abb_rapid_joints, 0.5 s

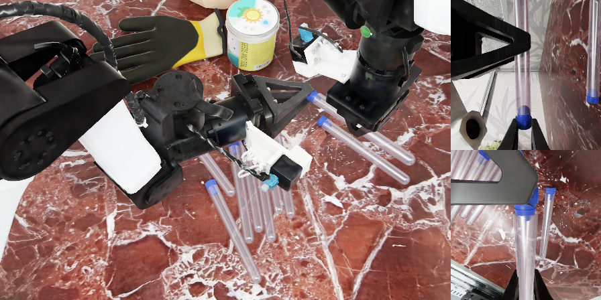R joints 29 97 75 -70 1 -19, 262 -165 122, -1 -2 -100, 74 -67 1, 14. L joints -45 125 45 79 20 90, 313 -93 115, 41 -91 -2, -2 1 -100, 14. Camera -121 11 708, 51 -1 -86, 0 -100 0
T_ROB_R: MoveAbsJ [29.4,97.0,75.3,-69.7,0.8,-19.3], vmax, fine, tool0;
T_ROB_R: g_MoveTo 14.0;
T_ROB_L: MoveAbsJ [-44.8,124.9,44.5,79.2,20.4,90.4], vmax, fine, tool0;
T_ROB_L: g_MoveTo 14.4;

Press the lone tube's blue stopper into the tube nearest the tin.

T_ROB_R: MoveAbsJ [29.4,96.5,74.8,-68.4,0.2,-19.4], vmax, fine, tool0;
T_ROB_R: g_MoveTo 0.0;
T_ROB_L: MoveAbsJ [-45.4,125.0,45.0,79.1,21.1,90.3], vmax, fine, tool0;
T_ROB_L: g_MoveTo 0.0;
